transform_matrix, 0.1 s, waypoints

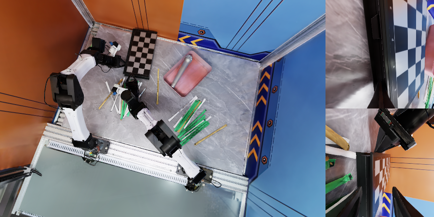R 430 185 60, 88 39 -27, 28 3 96, 53. L 522 264 27, 33 -61 -72, -2 -77 64, 0. Camera 164 -76 900, 16 4 -99, 25 -97 0
right matrix: -0.378 0.278 0.883 0.430 0.922 0.028 0.386 0.185 0.083 0.960 -0.267 0.060; gripper: 0.053
left matrix: 0.944 -0.021 0.330 0.522 0.195 -0.770 -0.607 0.264 0.267 0.637 -0.723 0.027; gripper: 0.000

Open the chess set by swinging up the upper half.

right matrix: -0.375 0.279 0.884 0.430 0.923 0.023 0.385 0.184 0.087 0.960 -0.266 0.059; gripper: 0.054
left matrix: 0.942 -0.012 0.334 0.523 0.204 -0.771 -0.603 0.262 0.265 0.637 -0.724 0.018
